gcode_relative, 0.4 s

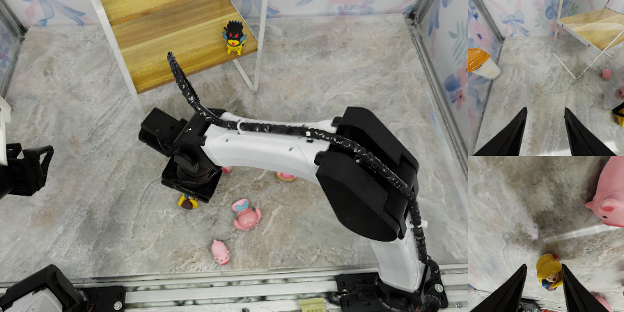R 220 82 32, 3 22 -98, -39 -90 -21, 50. L 252 345 173, 81 -12 -58, -15 -99 0, 59. Camera -41 -4 701, 45 -2 -89, -5 -100 0

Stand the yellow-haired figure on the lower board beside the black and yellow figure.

T1 G91 G1 X0.3 Y-0.9 Z-0.1 A0.1 B-0.1 C0.0 S40.0
T2 G91 G1 X0.0 Y0.0 Z0.0 A0.0 B0.0 C0.0 S59.7
